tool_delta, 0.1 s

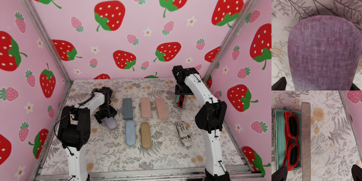R 365 671 553, 52 83 19, 82 -42 -38, 94. L -174 780 413, 0 100 -5, 80 4 59, 84. Camera 805, 1 76 65, 100 -2 0

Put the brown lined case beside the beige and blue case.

R500500500500500500501 L505507508497503499500
